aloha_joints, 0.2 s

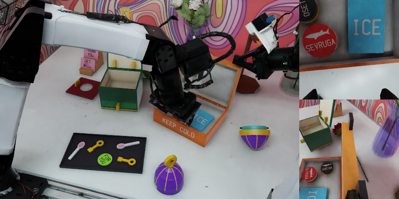R joints -7 96 73 -33 -59 -52, 402 -214 206, 40 82 -41, 90 -44 0, 0. L joints -59 117 97 -54 -9 -29, 261 -75 95, 27 -15 -95, -45 -89 2, 69. Camera -243 -130 566, 74 20 -64, 26 -97 0
[-1.038, 2.041, 1.693, -0.941, -0.156, -0.513, 0.76, -0.127, 1.677, 1.270, -0.579, -1.037, -0.908, 0.00]

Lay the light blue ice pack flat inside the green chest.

[-1.058, 2.095, 1.780, -0.963, -0.191, -0.553, 0.77, -0.127, 1.677, 1.270, -0.579, -1.037, -0.908, 0.00]
